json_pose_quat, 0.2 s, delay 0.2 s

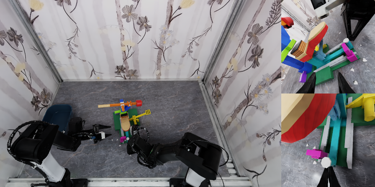R 219 1 43, 56 52 -65, 35 -86 -38, 0. L 272 122 80, 29 -92 -26, -79 -7 -61, 35. Camera -128 -65 903, 64 0 -77, 0 -100 0
{"right": {"position": [0.219, 0.001, 0.043], "rotation": [0.249, -0.903, -0.100, -0.336], "gripper": 0.000}, "left": {"position": [0.272, 0.122, 0.080], "rotation": [0.174, 0.442, -0.660, 0.582], "gripper": 0.035}}

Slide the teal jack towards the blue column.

{"right": {"position": [0.234, 0.006, 0.049], "rotation": [0.251, -0.897, -0.088, -0.353]}, "left": {"gripper": 0.036}}
